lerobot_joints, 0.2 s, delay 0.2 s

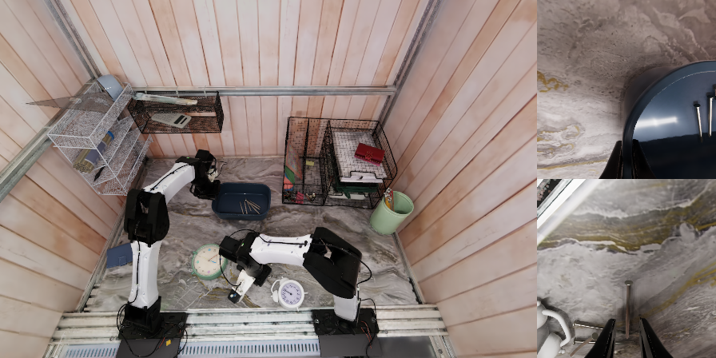R joints 64 106 67 -52 1 -80, 139 -18 24, 0 -2 -100, 59 81 -2, 21. L joints -14 131 111 -60 9 -12, 460 161 55, 12 -19 -98, -7 -98 18, 5. Camera -119 -63 882, 63 -1 -77, -2 -100 -1
{"right_j1.pos": 64.2, "right_j2.pos": 106.1, "right_j3.pos": 67.3, "right_j4.pos": -51.8, "right_j5.pos": 0.9, "right_j6.pos": -79.6, "right_grip.pos": 23, "left_j1.pos": -14.2, "left_j2.pos": 130.6, "left_j3.pos": 110.6, "left_j4.pos": -60.2, "left_j5.pos": 9.0, "left_j6.pos": -12.0, "left_grip.pos": 6}

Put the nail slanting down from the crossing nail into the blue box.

{"right_j1.pos": 63.9, "right_j2.pos": 107.8, "right_j3.pos": 64.9, "right_j4.pos": -47.6, "right_j5.pos": 1.0, "right_j6.pos": -79.7, "right_grip.pos": 24, "left_j1.pos": -14.4, "left_j2.pos": 131.0, "left_j3.pos": 110.4, "left_j4.pos": -60.3, "left_j5.pos": 8.4, "left_j6.pos": -12.8, "left_grip.pos": 0}
